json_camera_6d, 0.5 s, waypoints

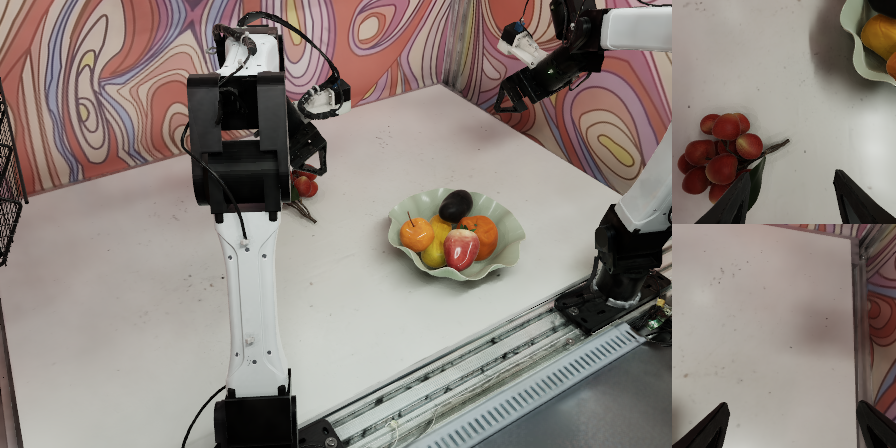R 348 -244 1060, -32 22 92, 79 -46 39, 94. L -42 -110 916, 40 47 79, 51 60 -61, 60. Camera 659, 1 -77 -64
{"right": {"position": [0.348, -0.244, 1.060], "rotation": [-0.514, -0.858, 0.027, 0.794, -0.463, 0.393], "gripper": 0.094}, "left": {"position": [-0.042, -0.110, 0.916], "rotation": [0.764, -0.645, -0.001, 0.509, 0.603, -0.614], "gripper": 0.060}}

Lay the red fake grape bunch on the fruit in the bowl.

{"right": {"position": [0.348, -0.245, 1.059], "rotation": [-0.513, -0.858, 0.027, 0.794, -0.463, 0.393], "gripper": 0.095}, "left": {"position": [-0.101, -0.128, 0.949], "rotation": [0.725, -0.689, 0.002, 0.574, 0.602, -0.556], "gripper": 0.055}}
